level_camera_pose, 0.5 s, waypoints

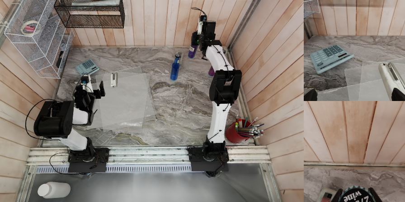R 268 719 806, -4 52 86, 100 0 5, 30. L -327 815 537, -2 20 98, 100 0 3, 95. Camera 924, 0 89 46, 100 0 0
R567680451496552586600500505030 L418704384498520598600500503095

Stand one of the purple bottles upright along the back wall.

R568689451497555583600500504000
